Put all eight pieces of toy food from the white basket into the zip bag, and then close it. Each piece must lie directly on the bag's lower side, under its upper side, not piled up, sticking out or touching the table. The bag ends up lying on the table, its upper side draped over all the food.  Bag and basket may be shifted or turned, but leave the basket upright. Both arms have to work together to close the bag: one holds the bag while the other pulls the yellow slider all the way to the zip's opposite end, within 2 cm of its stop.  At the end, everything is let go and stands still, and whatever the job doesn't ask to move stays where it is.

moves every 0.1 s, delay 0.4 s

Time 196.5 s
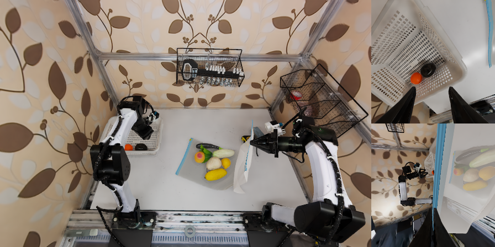C552 R564647338415541532538591485003 L439683375499599517578511439060

L472491501500488495500
L474500501498488494500
L472508502496487492500
L468511503495485491500
L466524503493484491500
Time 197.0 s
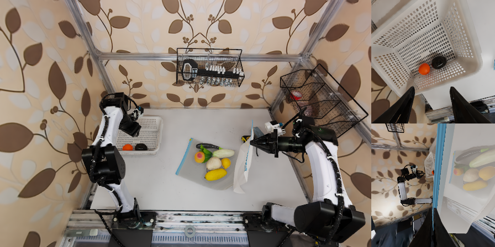C552 R564647338415541532538591484003 L423677376498598520589511455064

L473534502492486490500
L481540502491488489500
L488532504493492490500
L495532504494494491500
L500530505496496492500
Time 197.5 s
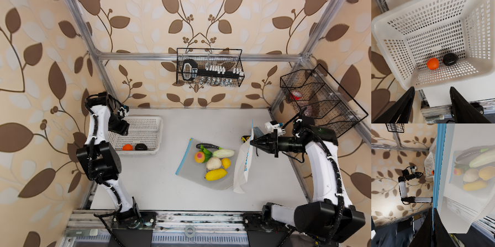C552 R564647338415541532538591484003 L411680375500599516596505471064

L502529505496497492500
L502531503495497492500
L501530503495497493500
L501527502495497493500
L501524502496497494500
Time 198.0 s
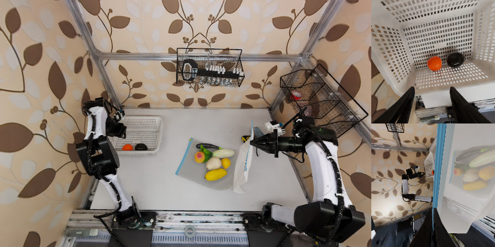C552 R564647338415541532538591484003 L407689375505599509598498478064

L501523502496497494500
L502523501496497494500
L502524501496498494500
L502522500496498494500
L501519500497498494500
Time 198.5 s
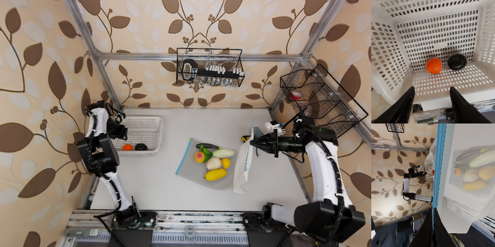C552 R564647338415541532538591484003 L407694376507600506598495480064

L501516500497498494500
L501515500497498495500
L502515500497499495500
L503515500497499495500
L502513499497499496500
